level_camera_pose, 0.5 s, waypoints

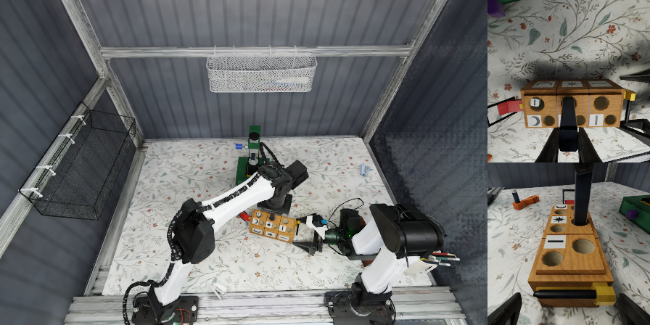R 193 838 356, -93 26 26, 28 1 96, 92. L 97 739 396, 5 98 17, 96 0 -28, 17. Camera 880, -1 77 63, 100 1 0
R548709339407526526528501596092 L524685349505598517596500472017

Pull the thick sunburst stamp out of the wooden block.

R548709338407525526527502596092 L508670350509595530595500470000
